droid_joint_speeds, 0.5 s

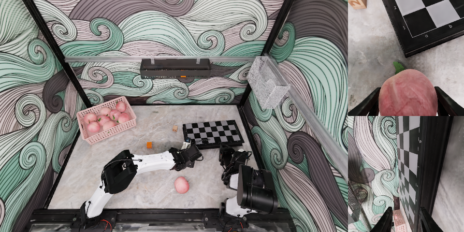R joints -16 86 10 56 -19 83, 338 -337 83, 94 9 -32, -32 -3 -95, 36. L joints -63 129 96 -32 -26 -42, 299 -129 43, 56 -15 -81, -27 -96 -1, 71. Camera -124 -68 902, 65 0 -76, 0 -100 0

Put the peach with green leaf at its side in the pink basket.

[0.00, 0.00, 0.00, 0.00, 0.00, 0.00, 0.62, 0.34, -0.52, -0.32, -0.06, 0.17, 0.34, 0.31]
